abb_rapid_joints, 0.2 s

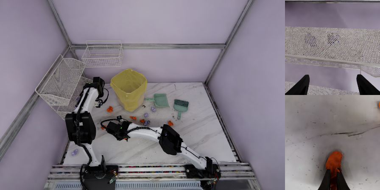R joints 69 144 124 -55 18 47, 241 189 19, 39 11 -91, 32 -95 2, 9. L joints 3 107 94 -64 -59 103, 379 470 222, 8 86 -51, -100 6 -4, 76. Camera -127 61 904, 63 -1 -78, -1 -100 0
T_ROB_R: MoveAbsJ [69.2,144.4,123.8,-54.8,18.4,47.4], vmax, fine, tool0;
T_ROB_R: g_MoveTo 8.5;
T_ROB_L: MoveAbsJ [3.2,106.5,94.3,-64.4,-58.7,103.2], vmax, fine, tool0;
T_ROB_L: g_MoveTo 76.4;

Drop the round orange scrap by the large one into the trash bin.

T_ROB_R: MoveAbsJ [68.2,136.8,117.3,-52.2,20.3,44.0], vmax, fine, tool0;
T_ROB_R: g_MoveTo 4.1;
T_ROB_L: MoveAbsJ [-1.6,102.3,93.1,-72.4,-62.7,90.2], vmax, fine, tool0;
T_ROB_L: g_MoveTo 77.3;
